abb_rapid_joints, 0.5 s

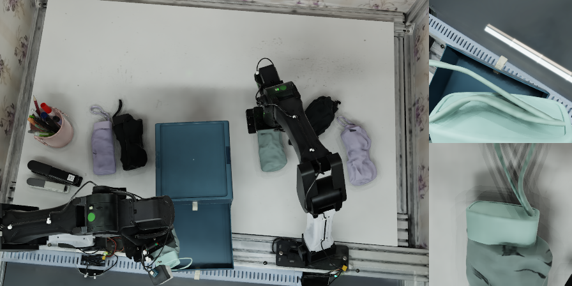R joints 22 115 91 -68 0 12, 344 -160 76, -1 0 -100, 19 -98 0, 86. L joints -81 70 94 -92 22 65, -29 79 305, -30 -41 -86, -54 82 -20, 47. Camera -83 -37 1455, 26 2 -97, 8 -100 0
T_ROB_R: MoveAbsJ [21.9,114.6,91.0,-67.6,-0.1,11.5], vmax, fine, tool0;
T_ROB_R: g_MoveTo 86.5;
T_ROB_L: MoveAbsJ [-80.8,70.0,94.3,-91.6,22.1,64.6], vmax, fine, tool0;
T_ROB_L: g_MoveTo 47.4;

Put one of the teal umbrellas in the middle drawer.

T_ROB_R: g_MoveTo 87.0;
T_ROB_L: MoveAbsJ [-82.6,84.3,91.5,-92.7,24.4,87.3], vmax, fine, tool0;
T_ROB_L: g_MoveTo 2.4;
